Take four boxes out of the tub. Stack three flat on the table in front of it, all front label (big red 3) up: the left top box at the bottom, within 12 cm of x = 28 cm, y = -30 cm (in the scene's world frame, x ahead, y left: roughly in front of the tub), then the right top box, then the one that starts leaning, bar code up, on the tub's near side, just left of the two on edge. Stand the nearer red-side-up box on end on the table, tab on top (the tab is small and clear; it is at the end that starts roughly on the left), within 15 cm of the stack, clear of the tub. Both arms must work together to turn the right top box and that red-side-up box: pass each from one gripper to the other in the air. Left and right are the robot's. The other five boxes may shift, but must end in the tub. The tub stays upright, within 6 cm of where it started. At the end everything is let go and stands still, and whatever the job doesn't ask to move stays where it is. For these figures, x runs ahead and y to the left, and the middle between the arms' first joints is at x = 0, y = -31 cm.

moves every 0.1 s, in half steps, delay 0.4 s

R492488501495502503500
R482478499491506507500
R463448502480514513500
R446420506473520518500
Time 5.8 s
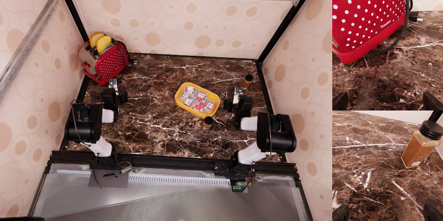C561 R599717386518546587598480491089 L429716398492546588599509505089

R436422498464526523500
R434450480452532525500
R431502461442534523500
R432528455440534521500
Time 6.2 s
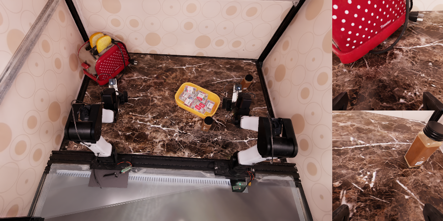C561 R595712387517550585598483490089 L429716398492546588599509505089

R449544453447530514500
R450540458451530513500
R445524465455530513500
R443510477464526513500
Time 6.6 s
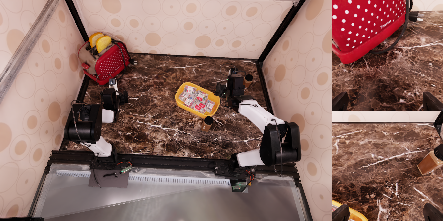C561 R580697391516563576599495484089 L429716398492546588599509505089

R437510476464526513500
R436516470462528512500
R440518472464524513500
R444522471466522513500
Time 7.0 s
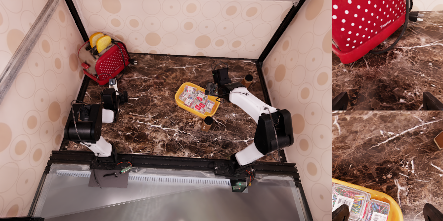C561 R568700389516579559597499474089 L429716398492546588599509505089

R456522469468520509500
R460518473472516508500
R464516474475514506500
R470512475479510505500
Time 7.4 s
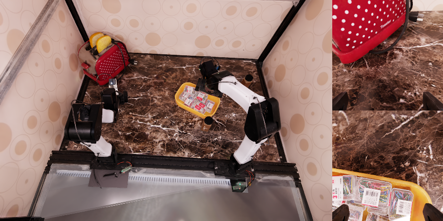C561 R556701390515588545593502464089 L429716398492546588599509505089

R479510479481508503500
R483508479484506501500
R485508481486506502500
R482508483486504500500
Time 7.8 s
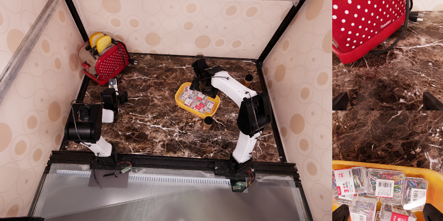C561 R549703390513593535590504457089 L429716398492546588599509505089

R480508485486504500500
R480508485486504500500
R488508484488504500500
R495506483488502498500
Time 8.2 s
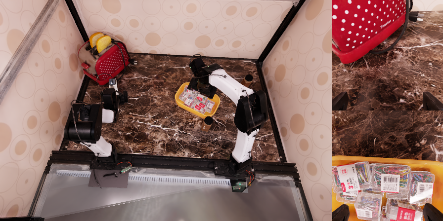C561 R547703389511594531589505454089 L429716398492546588599509505089

R499504484490500496500
R500502486492500497500
R500502486493500495500
R500502486493500495500
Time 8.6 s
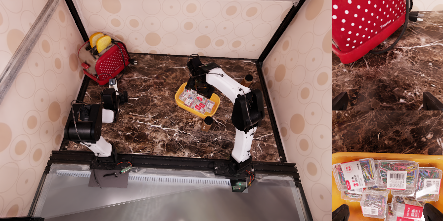C561 R544704389510596528588505452089 L429716398492546588599509505089

R500502490495500495500
R501502492
R505502497
hold
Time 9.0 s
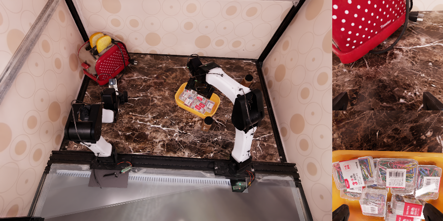C561 R544704388510596526587504452089 L429716398492546588599509505089

hold
hold
hold
hold
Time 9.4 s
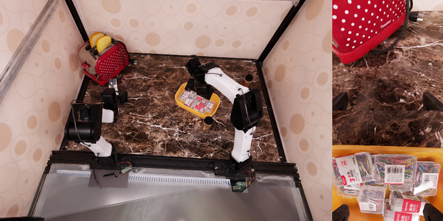C561 R543705387511596524588502452089 L429716398492546588599509505089

hold
hold
hold
R511504510
R520506515
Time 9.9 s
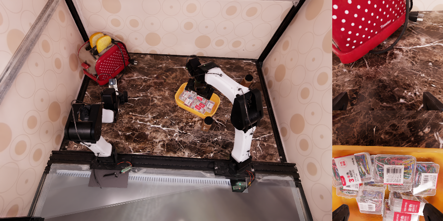C561 R544704387511596524588502452089 L429716398492546588599509505089

R538512528
R547516536500498502500
R547518536
R528514527500492502500
R515516521500490502500
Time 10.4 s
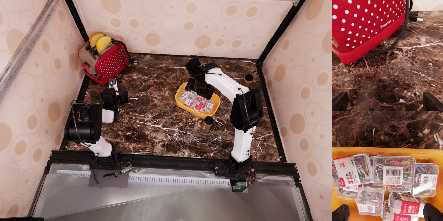C561 R545705388512596524587501451089 L429716398492546588599509505089

R504518515499490504500
R506520515499492504500
R506520513499494504500
R508520511499496504500
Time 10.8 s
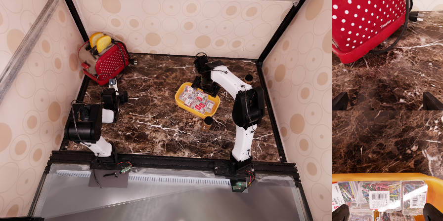C561 R553707393514596524586500449089 L429716398492546588599509505089

R505518507497496504500
R504522503497496504500
R502524500497496504500
R500524500497496506500
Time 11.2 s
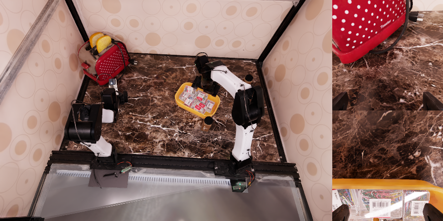C561 R554709395513596525587500451089 L429716398492546588599509505089

R500522498497496504500
R501518496495496503500
R499516494495496503500
R499514494495496503500
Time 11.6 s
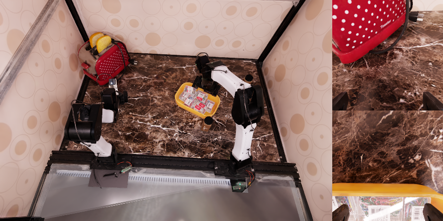C561 R555710396513596525587501451089 L429716398492546588599509505089

R499514494495496503500
R501514494495496503500
R501512494495496503500
R501508496
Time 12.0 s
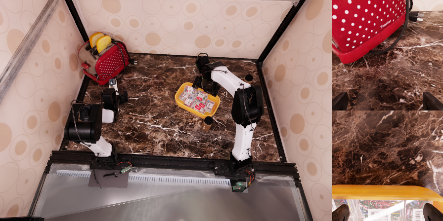C561 R555711397513596525587501451089 L429716398492546588599509505089

R498504498
hold
hold
hold
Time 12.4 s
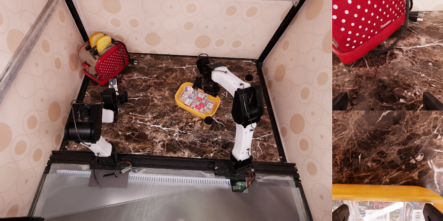C561 R555712396512596524588501452089 L429716398492546588599509505089

hold
R500500500
R498500502
R498504502
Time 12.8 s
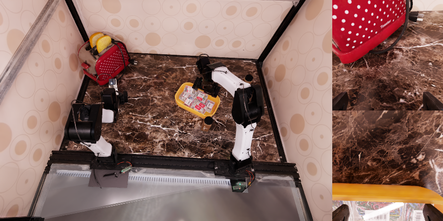C561 R555713396511597523588502453089 L429716398492546588599509505089

R498510502
R500516502
R500520502
R500516502
R499510504
R499506504
R498508500502502500484
R499514496502502500484
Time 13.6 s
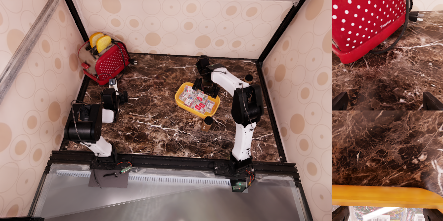C561 R555715396511597523588501453089 L429716398492546588599509505089

R499512496500502500491
R497506495
R494504499
R494504497
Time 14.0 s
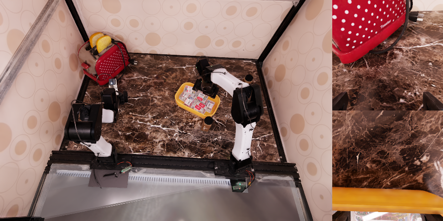C561 R555717396511597524588502453078 L429716398492546588599509505089

R494500497
R494496499
R494494501
R494494499
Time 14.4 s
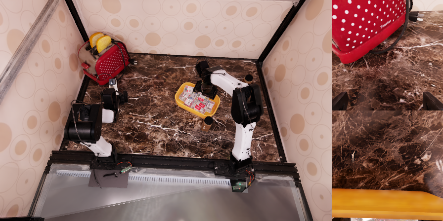C561 R555719395511597523588501453073 L429716398492546588599509505089

R494494499
R496494501
R498494502
R500496502
R500496502
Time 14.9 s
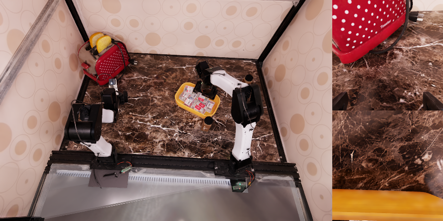C561 R555719395511597523588501453073 L429716398492546588599509505089

R500496502
R500496502
R500496502
R502496502
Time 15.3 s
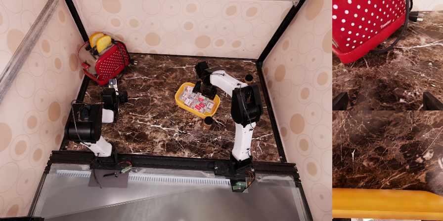C561 R555719395511597523588502452073 L429716398492546588599509505089

R502496502
R500496502
R500496502
R502496502
R502496502
R500496502
R500496502
R500496502
R500496502
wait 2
R500496502502500500481
R500496502502500500481
R500496500502500500486
R500496500502500500487
R500498500502500500487
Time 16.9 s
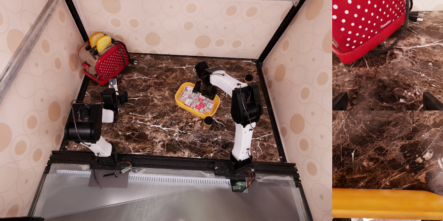C561 R555719395511597523588501452071 L429716398492546588599509505089

R500482498 L504488499500506498486
R500470498 L507476497503512496486
R499440496500498502490 L515448492505526493492
R496414497501498506490 L522420491509538491500
R489404492503494519490 L530406489510548489500
R485410481504490529490 L542406488508556489500
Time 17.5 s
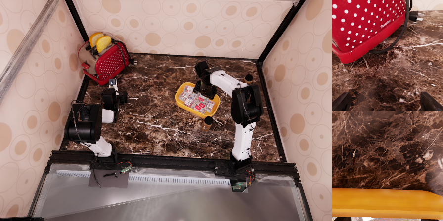C561 R555719395511596524588502452068 L429716398493547588600509504080

R478428470502486541490 L555418482506560487500
R474442470502484549490 L567432472504562486500
R465462464502480553490 L583456458504564486500
R451472462504478555490 L595468450506564487500
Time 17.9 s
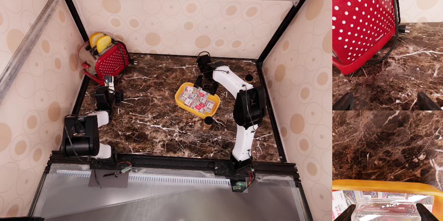C561 R553706396507596528588508453068 L430705397507541591599504491076

R437480464505476557490 L600474445508562487500
R431478465509476560490 L600478441510560485500
R445484479507482546490 L574488451508546489500
R444480481511482546490 L576486451508546489500
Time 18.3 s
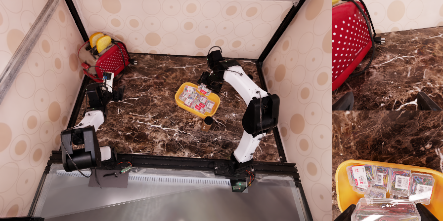C561 R552695391486594532586527458068 L438695394533537587594499465076

R442476483512482551490 L580478452512548490500
R452482484510486542490 L567478460511540492500
R448474484511486546490 L573474461514542490500
R444470483512486551490 L577472459516544490500
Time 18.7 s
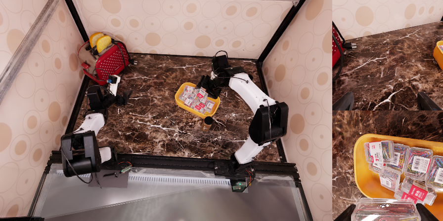C561 R546693384463587532581547465068 L449694387555532577582493444076

R454478485509488544490 L566476466513538492500
R450470482511486548490 L568480464512540490500
R444464481514484553490 L573482463512542488500
R454470483511486544490 L562484467510536489500
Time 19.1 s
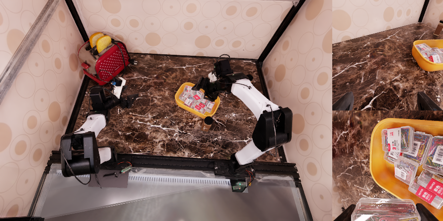C561 R540691380446578533573562472068 L459692382570527566570492429076

R450464482511484548490 L566480464510538487500
R444458481514484553490 L571474462512542488500
R452466480511484544490 L560480467510536489500
R449460474513482547490 L562478465510538487500
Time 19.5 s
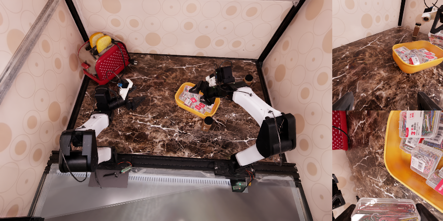C561 R535690375432566532561575477068 L470691378583521552555493417076

R443452475516480553490 L568470464512540486500
R453460476515482545490 L560472469510534487500
R453458478515482545490 L557468472512534488500
R456452485518484543490 L550462477514532488500
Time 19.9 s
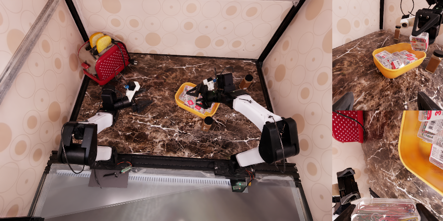C561 R531688371420551532548586481068 L479690373591515537539493408076

R456456483516484543490 L554466478514534488500
R466460485513484534490 L539468482512526490500
R465464492515484533490 L533470485511522492500
R466474497513486530490 L528472486511518494500
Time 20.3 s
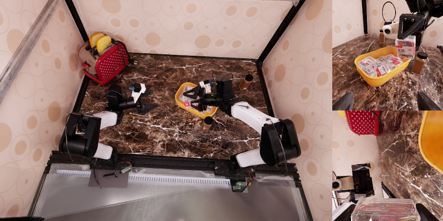C561 R525687368411535530532594485068 L489689369597510522523493403076

R464490496510484528490 L528474486509518493500
R470492495508486526490 L524480490507516495500
R474486496510486524490 L522482491505514495500
R477484494510488524490 L515484494505510495500
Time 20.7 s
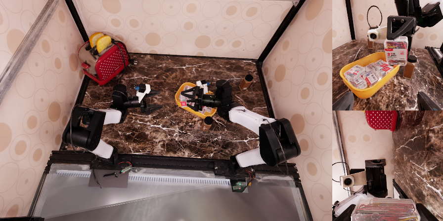C561 R521682366406519528518598492068 L495687366599506510511495401076

R477488494511488522490 L511484496505508497500
R479492493509488520490 L507486497505506497500
R485494492508490513490 L504486499504504499500
R491496491509490509490 L504488499
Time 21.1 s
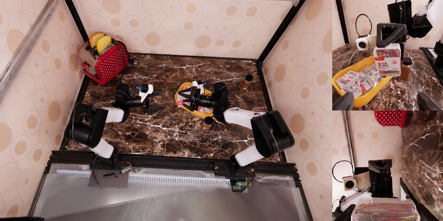C561 R517682367404509526508599493068 L498686365600504504505497400076

R496500489507492507490 L506488499
R498506490503492505490 L504490499
R498512490502492502490 L502494498
R498514490502492500490
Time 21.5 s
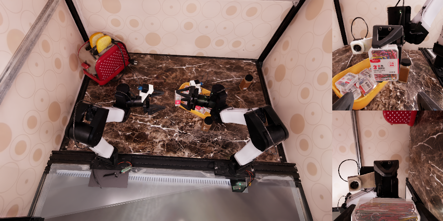C561 R514681368403501524500600496068 L499686365600503503504498400076

R497512491500494500490
R499506494
hold
hold
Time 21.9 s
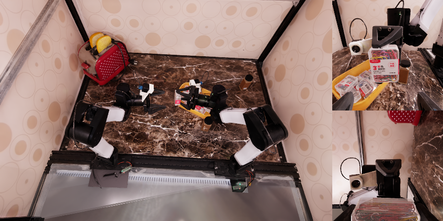C561 R514680367403499523498600498068 L499684365600503502502499400076

hold
hold
R500504502
hold
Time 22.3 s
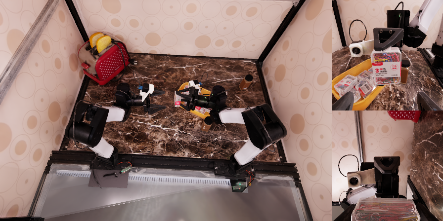C561 R514681366402498521498600498068 L499685365600503502502499400076

hold
hold
hold
hold
hold
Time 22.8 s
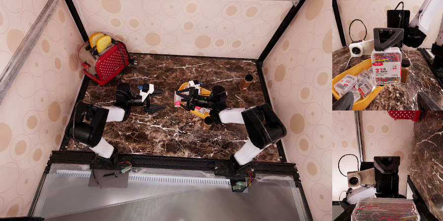C561 R514681366402498521498600498068 L499685365600503502502499400076

L512498500498500500500
L524498500
L542498501494500499500
L550504504490498500500
L547508509488496502500
L532514513488494502500
L526518514490492502500
L524520514490494502500
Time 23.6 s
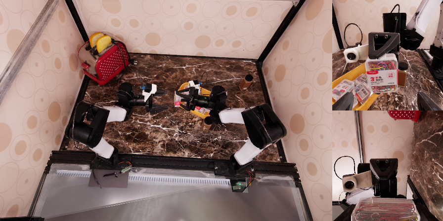C561 R514681366402499521498600498068 L503683363600502499499500400076

L526518512490496502500
L524516512491496503500
L523514510491496503500
L515518508491496503500
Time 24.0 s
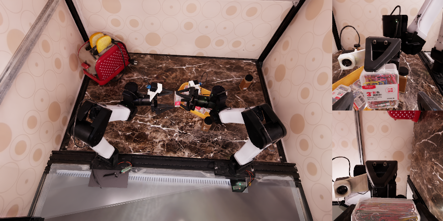C561 R514681366402499521498600498068 L509682363600502499499499400076

L515520508491496503500
L517520509491496503500
L517518509491496503500
L513516508493496503500
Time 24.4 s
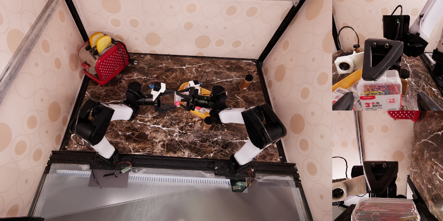C561 R514681366402499521498600498068 L512682363600502499499498400076

L507518509493496503500
L505520507493498503500
L505518505493498503500
L505518505493498503500
